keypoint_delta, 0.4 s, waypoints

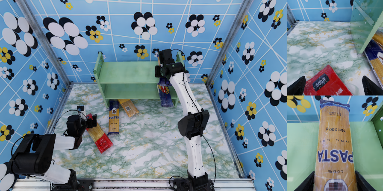R 121 590 673, 3 68 73, 100 -1 -3, 64. L -354 802 497, 0 43 90, 100 -2 1, 93. Camera 886, 0 77 64, 100 0 0

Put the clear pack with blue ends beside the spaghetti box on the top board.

R500517501470505495527504496 L500500500
